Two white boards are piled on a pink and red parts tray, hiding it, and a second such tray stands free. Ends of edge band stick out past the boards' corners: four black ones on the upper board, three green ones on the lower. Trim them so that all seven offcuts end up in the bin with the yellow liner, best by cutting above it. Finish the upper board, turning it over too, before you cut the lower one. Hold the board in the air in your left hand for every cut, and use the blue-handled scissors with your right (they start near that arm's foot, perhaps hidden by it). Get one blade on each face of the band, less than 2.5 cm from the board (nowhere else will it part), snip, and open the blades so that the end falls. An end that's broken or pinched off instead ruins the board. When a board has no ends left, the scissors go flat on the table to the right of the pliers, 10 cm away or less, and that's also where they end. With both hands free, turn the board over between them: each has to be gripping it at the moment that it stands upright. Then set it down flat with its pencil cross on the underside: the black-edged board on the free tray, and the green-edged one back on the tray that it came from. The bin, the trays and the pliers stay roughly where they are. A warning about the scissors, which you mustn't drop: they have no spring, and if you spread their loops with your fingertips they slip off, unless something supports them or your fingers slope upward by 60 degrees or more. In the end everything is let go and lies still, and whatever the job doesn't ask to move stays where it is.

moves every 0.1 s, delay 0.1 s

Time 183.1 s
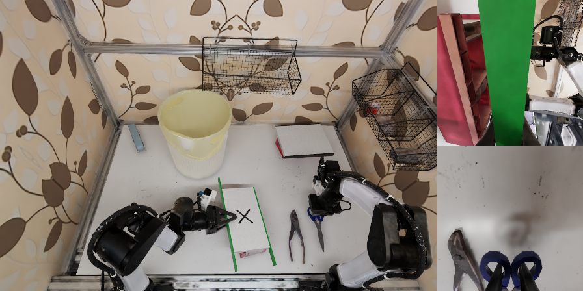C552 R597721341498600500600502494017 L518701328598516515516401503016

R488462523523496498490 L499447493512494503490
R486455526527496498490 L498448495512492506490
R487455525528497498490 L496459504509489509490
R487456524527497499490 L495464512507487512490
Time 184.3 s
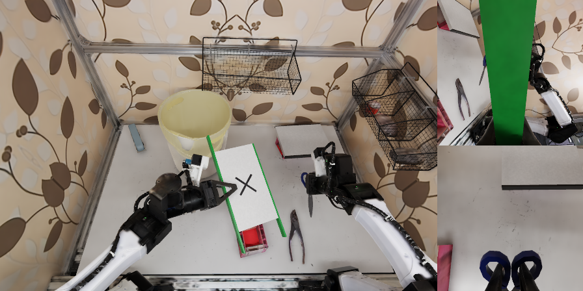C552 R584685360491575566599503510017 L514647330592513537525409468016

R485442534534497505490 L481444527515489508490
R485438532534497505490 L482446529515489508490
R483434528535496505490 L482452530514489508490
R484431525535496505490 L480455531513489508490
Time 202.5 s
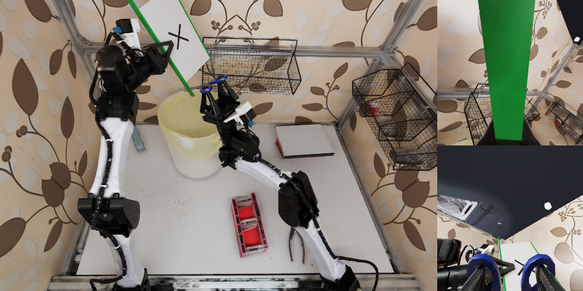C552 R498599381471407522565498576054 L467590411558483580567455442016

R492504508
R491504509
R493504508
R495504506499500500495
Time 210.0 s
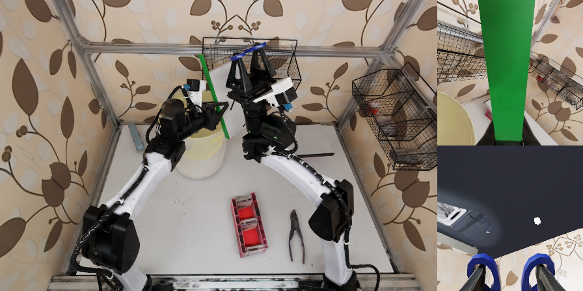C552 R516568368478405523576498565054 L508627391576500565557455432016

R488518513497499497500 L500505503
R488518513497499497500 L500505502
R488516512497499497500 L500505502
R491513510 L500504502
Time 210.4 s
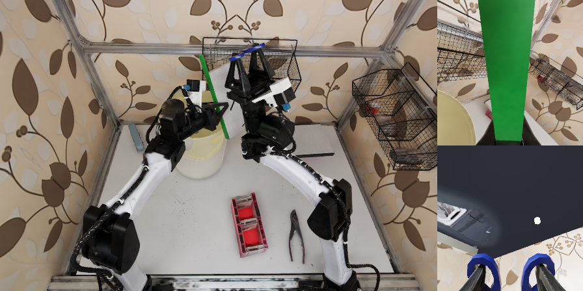C552 R515569369477406524576498565054 L508628391576500565558455432016

R495508505 L500504502
R498503501 L500504502
L500504502
R500499498 L500504501
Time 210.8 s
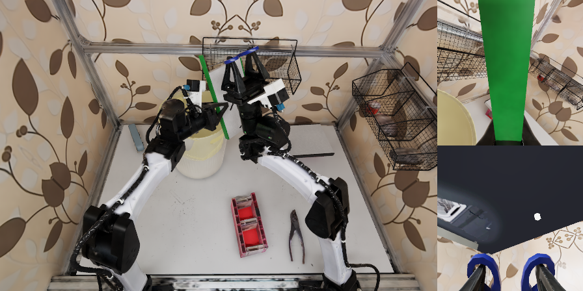C552 R513572371476407526576498565054 L507628391576500565558454432016

R500498498 L500503501
R500498498 L500502501
R501498498 L500502501
R501498498 L500502501
R501498498
R502498498
R501498498
R501498498
R502497498
R502498498
R502497498
R501498498
R500499502
R499501506
R498503510
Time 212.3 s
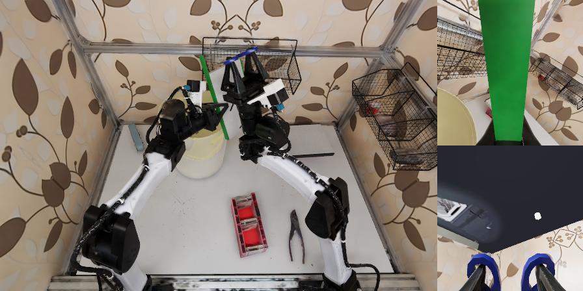C552 R513572371475407526575498566054 L508629391576501565558454433016

R496506514
R490514519
R486519521
R483521521
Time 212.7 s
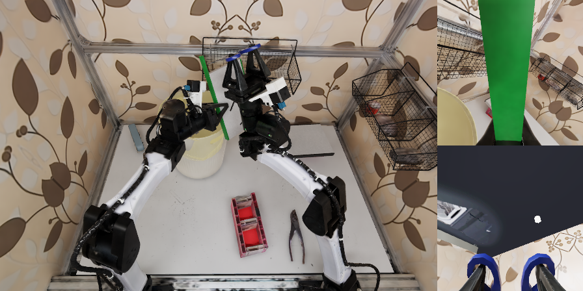C552 R514572373477406524575498566054 L508629391576501565558454433016

R484520520
R486517517
R487517515
R489516513
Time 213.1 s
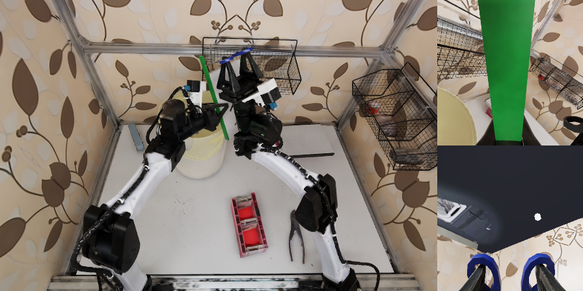C552 R511576376476406524575498566054 L508629391576501565558454433016

R490515511
R491515509
R491515508
R490516507
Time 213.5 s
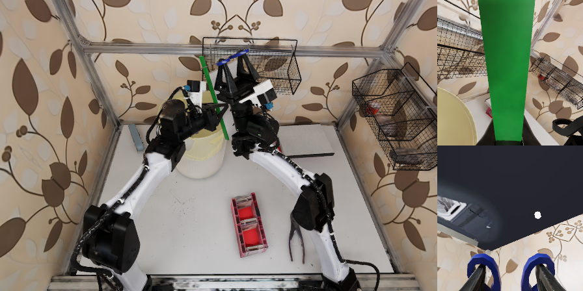C552 R509578378476406525575498566054 L508629391576501565558454433016

R491515508500500500495
R491513507500500500495
R493510506500501500493
R494508504500501500493
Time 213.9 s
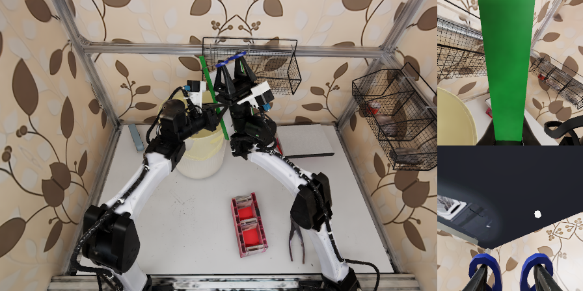C552 R508580379475406526575498566049 L508629391576501565558454433016

R496507503500501500493
R496507504500500500493
R496507504499501500493
R496506504499501499493
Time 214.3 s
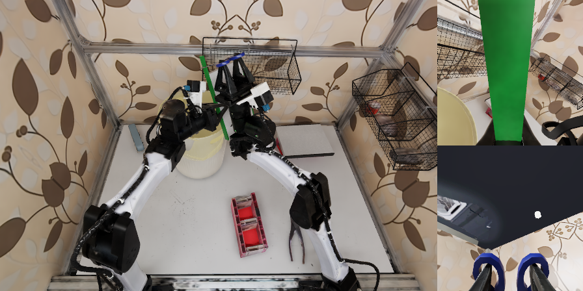C552 R508581380476406524575498566037 L508629391576501565558454433016

R498503503499501499493
R498502503499501499493
R498502503499501500493
R498502503499500500495
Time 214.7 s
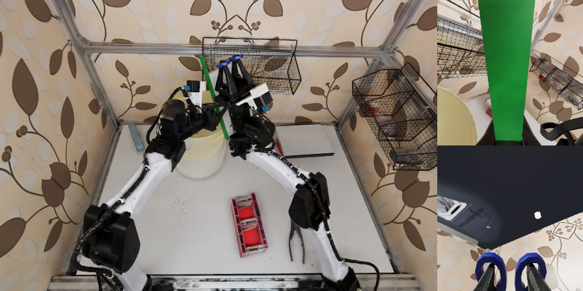C552 R508581380476406524576498565033 L507629392575501566559453434016

R499502502499500499495
L501498499
R499501501
R499501501499499499504
L501498499
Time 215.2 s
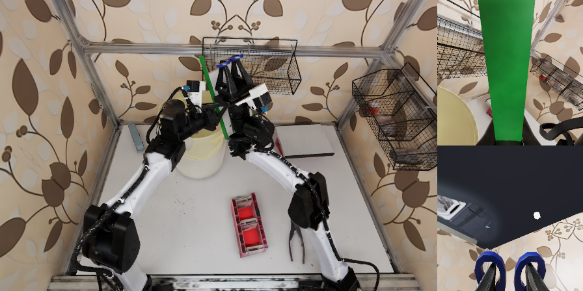C552 R508582380477406525576498565031 L507629392575502566559453434016

R499501501499499499507 L501498499
R500498499500499500505 L501498499
R502495496501499501510 L501498499
R503494495502500501508
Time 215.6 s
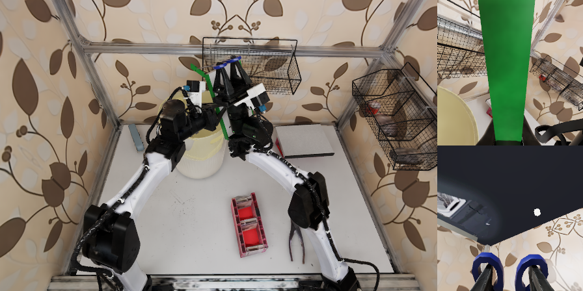C552 R506583382475407527576498565040 L507629392575502566559453434016

R504494495502500501513
R504494495502500501509
R503495495502500502505
R503495495
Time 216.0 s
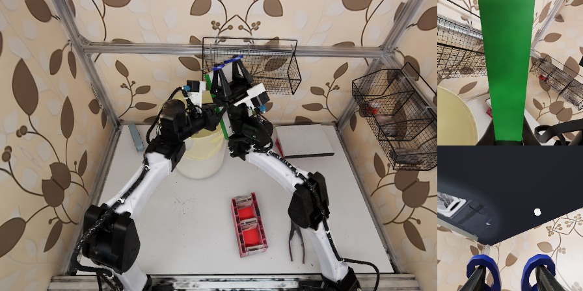C552 R506583381475407527576498565053 L507629392575502566559453434016

R503495495
R503496497
R502497498
R501498498
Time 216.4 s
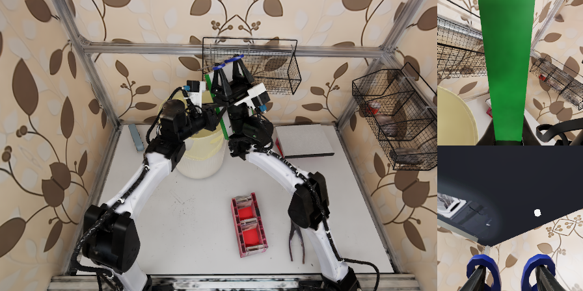C552 R507583381475407526576498565053 L507629392575502566559454434016

hold
hold
hold
R502499498500500500495
R503497497500500500495
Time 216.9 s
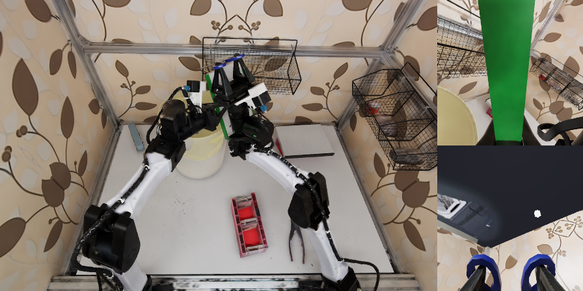C552 R507582381475406526576498565053 L507629392576502566559454434016

R507494492500500500491
R510490488499500500491
R514485484500500500491
R517480480501500501491
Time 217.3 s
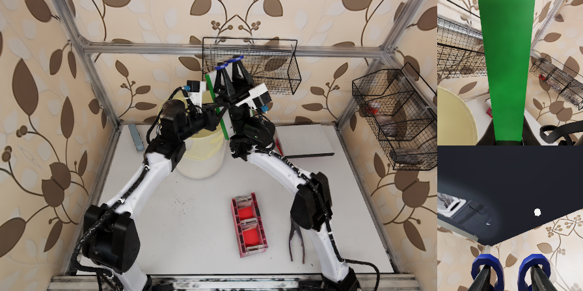C552 R508582380474407527576498565041 L507629392576502566559454434016

R515483482501500501491
R511489487500500501491
R505497494500500500491
R501502500499500499491
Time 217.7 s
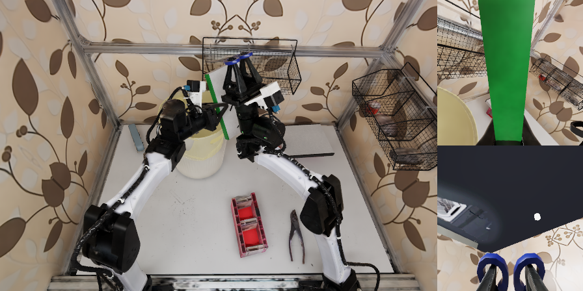C552 R513576374476406524576498565028 L507629392576501566559454433016

R499503502498500499491
R498503502498500499491
R499503502498500499491
R499503502498500499495
